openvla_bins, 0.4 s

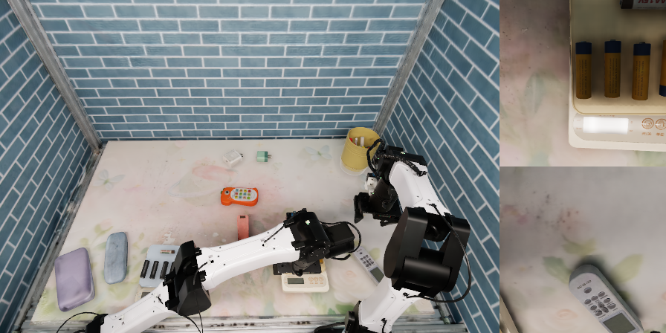R 345 157 842, -1 66 75, 99 11 -9, 70. L 110 256 767, -4 46 89, 100 -2 6, 69. Camera 866, 1 -66 -75

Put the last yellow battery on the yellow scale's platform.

128 128 128 128 128 128 192 128 128 129 128 128 128 192
